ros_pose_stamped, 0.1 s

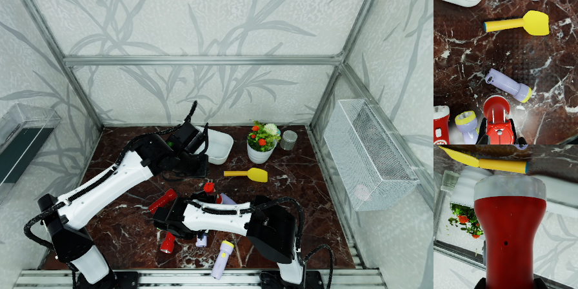R 250 -38 169, 83 -36 -43, 28 93 -24, 32. L 279 -18 271, 35 -39 -85, -20 -92 34, 19. Camera -119 -62 880, 64 0 -77, 0 -100 -1
right_pose: {position: {x: 0.2500, y: -0.0384, z: 0.1687}, orientation: {x: 0.062, y: 0.844, z: -0.177, w: 0.502}}
right_gripper: {position: 0.0316}
left_pose: {position: {x: 0.2788, y: -0.0178, z: 0.2708}, orientation: {x: 0.961, y: -0.066, z: 0.193, w: 0.188}}
left_gripper: {position: 0.0190}

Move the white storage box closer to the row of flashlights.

right_pose: {position: {x: 0.2651, y: -0.0715, z: 0.1659}, orientation: {x: 0.100, y: 0.845, z: -0.188, w: 0.490}}
right_gripper: {position: 0.0000}
left_pose: {position: {x: 0.3036, y: -0.0114, z: 0.2839}, orientation: {x: 0.960, y: -0.082, z: 0.190, w: 0.191}}
left_gripper: {position: 0.0389}
